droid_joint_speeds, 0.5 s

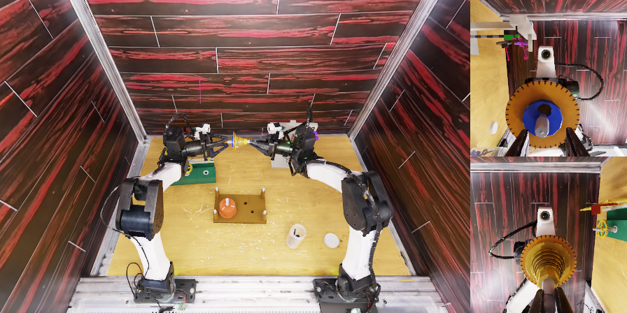R joints 19 113 76 36 -57 90, 445 -4 272, 24 97 0, 0 0 -100, 11. L joints -6 107 70 39 70 -91, 441 104 277, 25 -97 0, -1 0 100, 30. Camera -124 62 885, 63 0 -77, 0 -100 -1

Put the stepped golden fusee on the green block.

[0.00, 0.00, 0.00, 0.00, 0.00, 0.00, 1.00, -0.03, 0.01, 0.01, -0.01, -0.03, 0.02, 0.68]
